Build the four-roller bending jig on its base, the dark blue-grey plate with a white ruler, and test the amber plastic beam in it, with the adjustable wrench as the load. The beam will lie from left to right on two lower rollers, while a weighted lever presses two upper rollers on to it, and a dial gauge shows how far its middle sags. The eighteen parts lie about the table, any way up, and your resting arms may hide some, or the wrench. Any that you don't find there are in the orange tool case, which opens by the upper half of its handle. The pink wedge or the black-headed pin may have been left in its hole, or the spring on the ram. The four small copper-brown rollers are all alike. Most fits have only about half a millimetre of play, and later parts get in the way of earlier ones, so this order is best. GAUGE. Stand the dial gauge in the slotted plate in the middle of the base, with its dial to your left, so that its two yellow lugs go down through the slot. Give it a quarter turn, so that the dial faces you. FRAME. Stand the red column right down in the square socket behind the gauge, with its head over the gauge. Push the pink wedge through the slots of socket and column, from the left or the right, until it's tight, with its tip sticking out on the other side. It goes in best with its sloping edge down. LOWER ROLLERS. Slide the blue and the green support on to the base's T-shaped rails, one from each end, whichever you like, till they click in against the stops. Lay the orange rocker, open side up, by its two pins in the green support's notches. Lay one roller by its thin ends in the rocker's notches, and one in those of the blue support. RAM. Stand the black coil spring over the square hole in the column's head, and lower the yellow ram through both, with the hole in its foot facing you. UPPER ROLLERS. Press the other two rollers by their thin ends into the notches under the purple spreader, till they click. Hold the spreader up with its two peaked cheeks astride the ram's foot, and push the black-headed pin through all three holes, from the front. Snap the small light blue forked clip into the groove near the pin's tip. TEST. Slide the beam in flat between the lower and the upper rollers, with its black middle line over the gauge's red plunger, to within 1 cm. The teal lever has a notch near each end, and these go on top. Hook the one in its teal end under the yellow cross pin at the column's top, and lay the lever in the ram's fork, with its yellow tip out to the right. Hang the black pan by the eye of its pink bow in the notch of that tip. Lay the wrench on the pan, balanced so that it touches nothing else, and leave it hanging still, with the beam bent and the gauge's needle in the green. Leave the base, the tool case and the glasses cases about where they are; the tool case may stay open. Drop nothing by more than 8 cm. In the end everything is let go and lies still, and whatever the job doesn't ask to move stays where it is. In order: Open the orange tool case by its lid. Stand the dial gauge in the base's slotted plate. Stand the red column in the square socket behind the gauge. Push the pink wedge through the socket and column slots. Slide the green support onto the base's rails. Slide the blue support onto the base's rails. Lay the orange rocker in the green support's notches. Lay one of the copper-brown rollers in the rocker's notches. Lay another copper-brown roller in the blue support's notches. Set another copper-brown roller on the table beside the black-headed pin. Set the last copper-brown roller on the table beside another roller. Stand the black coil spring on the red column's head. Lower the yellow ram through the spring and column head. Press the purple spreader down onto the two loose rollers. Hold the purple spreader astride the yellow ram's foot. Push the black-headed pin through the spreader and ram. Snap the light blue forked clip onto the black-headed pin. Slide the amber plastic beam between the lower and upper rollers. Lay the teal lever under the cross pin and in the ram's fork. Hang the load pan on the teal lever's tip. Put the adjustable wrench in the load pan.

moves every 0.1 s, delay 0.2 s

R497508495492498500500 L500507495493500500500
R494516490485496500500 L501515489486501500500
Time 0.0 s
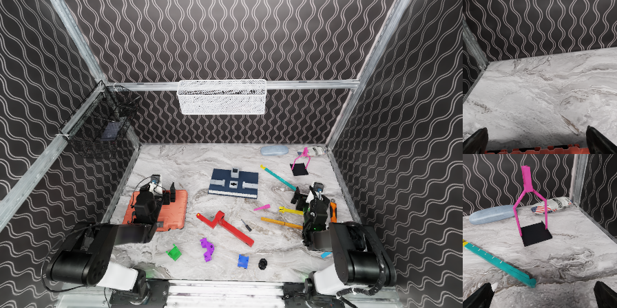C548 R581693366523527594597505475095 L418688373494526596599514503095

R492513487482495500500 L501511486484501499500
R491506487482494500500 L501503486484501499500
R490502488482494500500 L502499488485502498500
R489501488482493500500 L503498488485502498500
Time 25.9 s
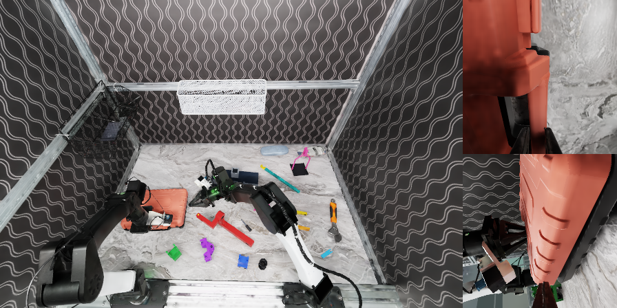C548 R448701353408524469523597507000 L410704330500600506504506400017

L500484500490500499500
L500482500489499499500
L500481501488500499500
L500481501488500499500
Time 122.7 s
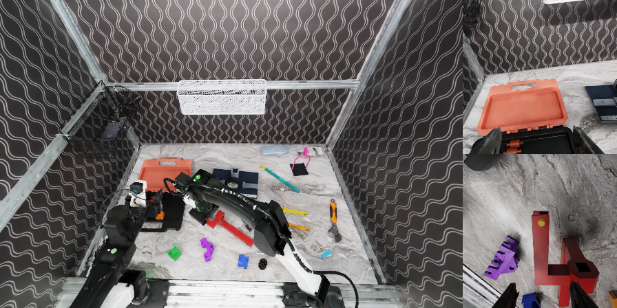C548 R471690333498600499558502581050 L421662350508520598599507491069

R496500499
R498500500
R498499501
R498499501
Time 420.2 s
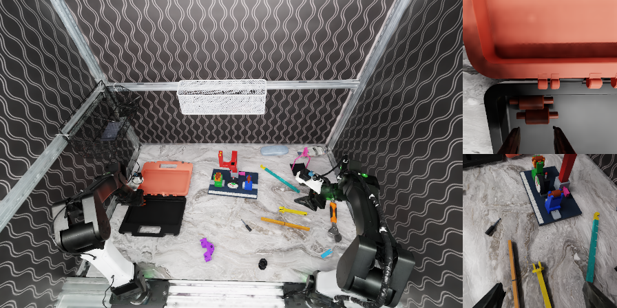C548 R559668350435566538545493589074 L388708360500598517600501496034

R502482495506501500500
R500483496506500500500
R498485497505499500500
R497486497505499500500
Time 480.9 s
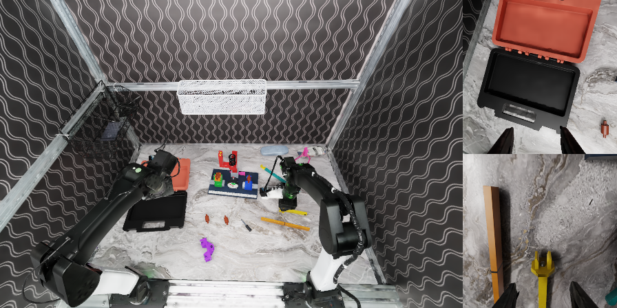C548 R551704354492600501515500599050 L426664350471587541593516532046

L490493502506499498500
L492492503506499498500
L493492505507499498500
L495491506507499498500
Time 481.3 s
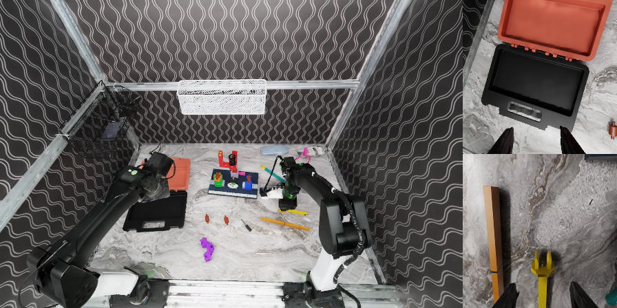C548 R551704354492600501515500599050 L423666348470587539593516534046

L495490506507499498500
L495490506507499498500
L494491505506498498500
L496490505506499498500
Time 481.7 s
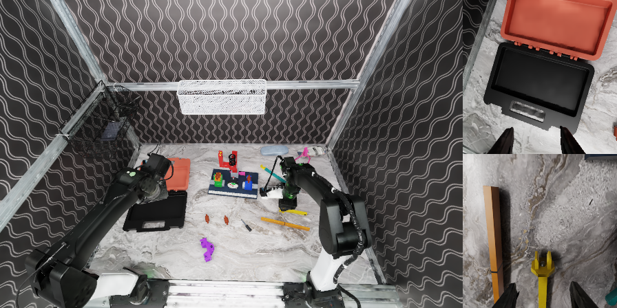C548 R551704354492600501515500599050 L421667348469587539592517535046

L498489506507499497500
L499489507507500497500
L499489507507500498500
L500488508507500498500
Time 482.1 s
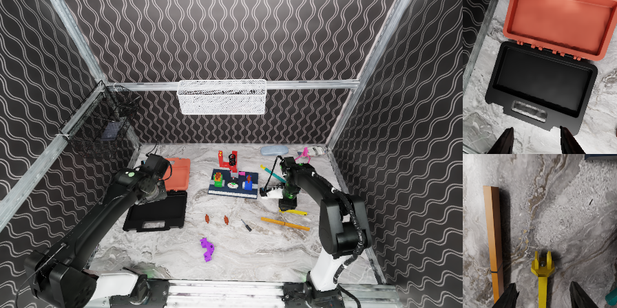C548 R551704354492600501515500599050 L420667347469587538592517536046

L500488507507500498500
L500489507506500498500
L500492505505500499500
L501495504
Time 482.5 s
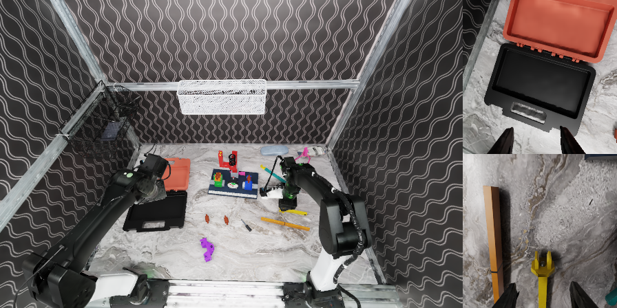C548 R551704354492600501515500599050 L420666348470586541592514536046

L501497503
L501498501
hold
hold
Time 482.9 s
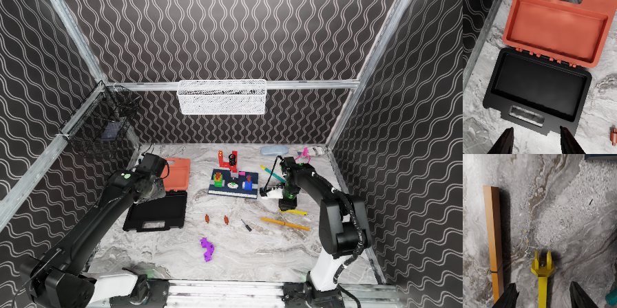C548 R551704354492600501515500599050 L420665349471585543592513537046

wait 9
R499502500
R498505501499501501500
R497507502
R497510502
R498509503
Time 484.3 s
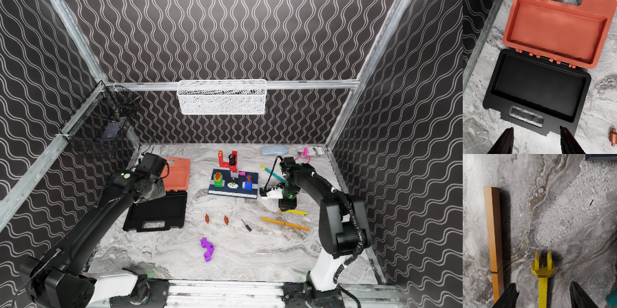C548 R550705353491600500515502599050 L420664349471585544592513537046

R498509504
R499511503
R499512501
R499513499
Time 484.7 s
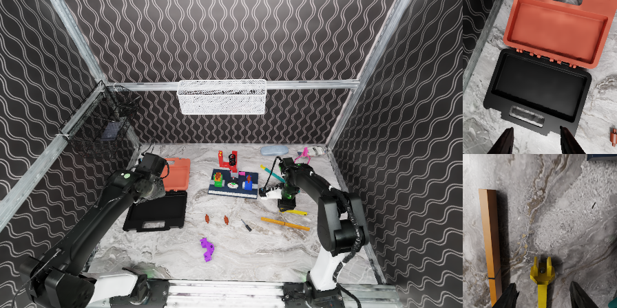C548 R550706355491600500515501599050 L420664349471585544592513537046

R499514498
R499514498
R499515498
R499515498
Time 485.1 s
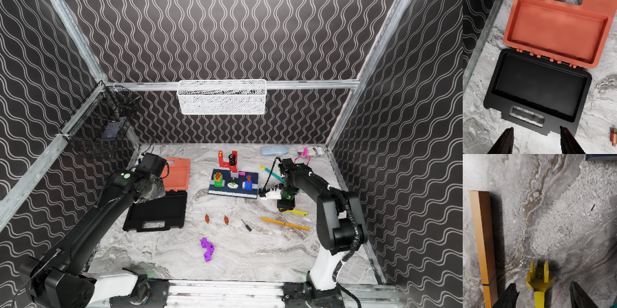C548 R550709355491600500515501599050 L420664349471585544592513537046

R499514498
R499514498
R500514497
R500514497
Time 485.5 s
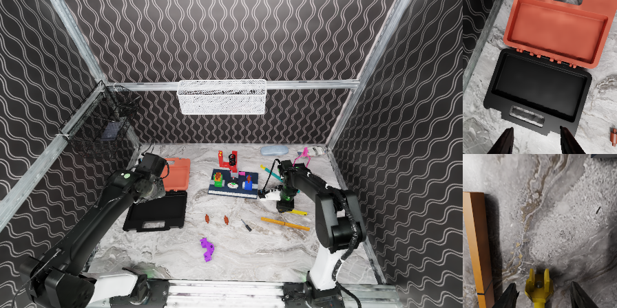C548 R549711355491600500515501599050 L420664349471585544592513537046

R500514496
R500514496499501500500
R500512496
R500510497
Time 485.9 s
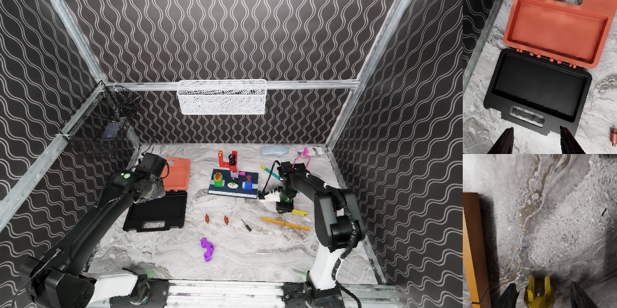C548 R549714355491600500515501599050 L420664349471585544592513537046

R500507497
R500506496
R500506496
R500506496
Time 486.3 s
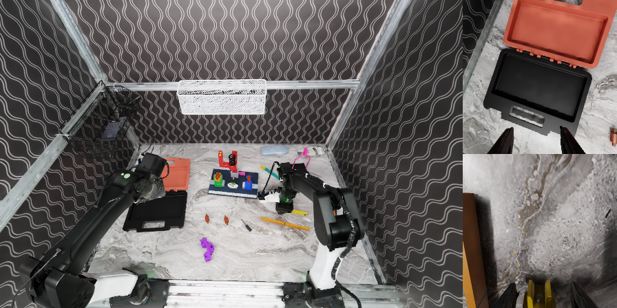C548 R549715355491600500516501599050 L420664349471585544592513537046

R500505497
R500503499
hold
hold
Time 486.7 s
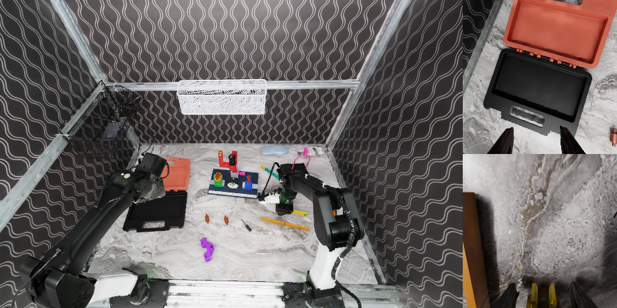C548 R549716354491600500516502599050 L420664349471585544592513537046

hold
hold
R500500499499499500460
R500500499499499500460
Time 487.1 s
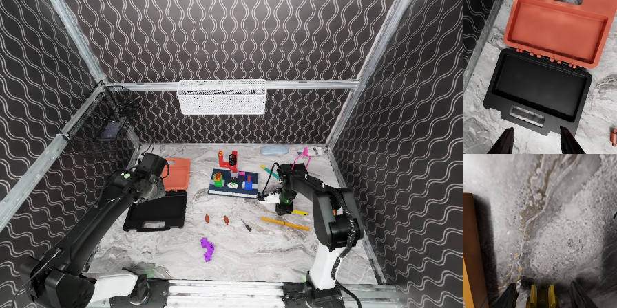C548 R549716354491600500516502599041 L420664349471585544592513537046

R500500499499500500469
R500500500500500500482
R500500499500500500482
R500500499500500500482
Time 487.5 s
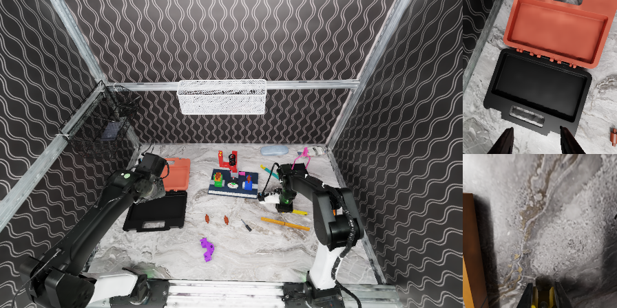C548 R549716354491600500516502599019 L420664349471585544592513537046

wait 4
R500495498499500500490 L504499504501504498500
R501491496498500500490 L509498508502508497500
R500479495499501501490 L517498513505515495500
R499468495500503503490 L525497517508521493500
R496454499505506508490 L529498518510525492500
R493442503511509512490 L530502518509527493500
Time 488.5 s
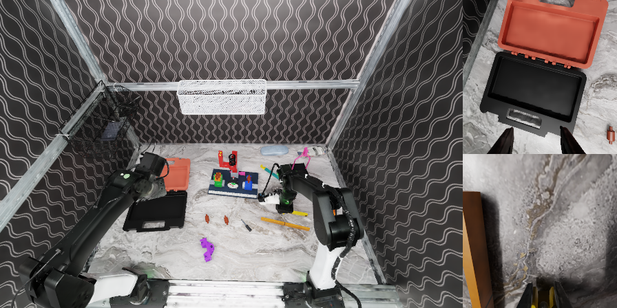C548 R549715351490599495516506598019 L423663351477584549595509529046

R494450504511508511490 L524504515507521495500
R492451505511510513490 L524503515507521494500
R491454503510511515490 L525502515508522494500
R492460503509510513490 L522502512507520494500
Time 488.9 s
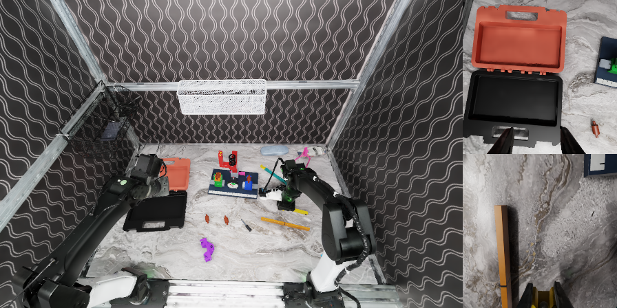C548 R546701352479598507523498597019 L430663355494581559600501508046

R490454506511510515490 L524501513508521494500
R488453507511510517490 L525500514509522494500
R489459507510509515490 L523501512508520494500
R487454510511509516490 L524500512509521494500
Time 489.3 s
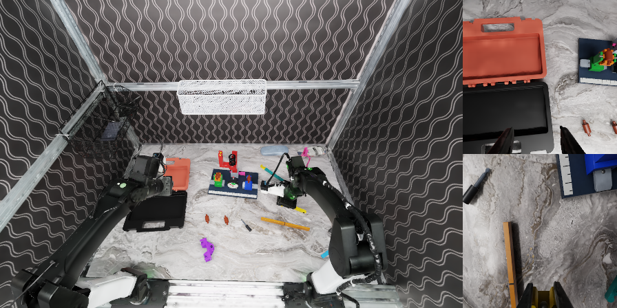C548 R543691353469594516531494595019 L434663357507578563600497494046

R485450514512509518490 L525498513510522494500
R486452515511508517490 L523499512509520494500
R485445519513507518490 L524498512510521494500
R483441521515507520490 L525498512510522494500
